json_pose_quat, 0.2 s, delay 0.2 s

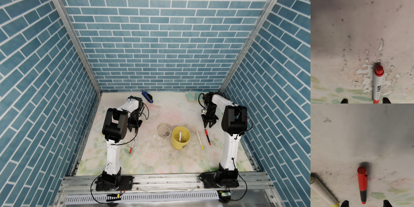R 337 -318 52, -39 -1 -92, 2 -100 0, 33. L 309 221 52, -34 14 -93, -29 -96 -4, 34. Camera -121 89 876, 64 -3 -77, -2 -100 1
{"right": {"position": [0.337, -0.318, 0.052], "rotation": [0.002, 0.979, 0.009, -0.201], "gripper": 0.033}, "left": {"position": [0.309, 0.221, 0.052], "rotation": [0.044, -0.973, 0.138, 0.182], "gripper": 0.034}}

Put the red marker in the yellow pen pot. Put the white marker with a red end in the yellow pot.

{"right": {"position": [0.338, -0.318, 0.052], "rotation": [0.001, 0.979, 0.009, -0.201], "gripper": 0.034}, "left": {"position": [0.301, 0.214, 0.052], "rotation": [0.032, -0.969, 0.141, 0.200], "gripper": 0.035}}
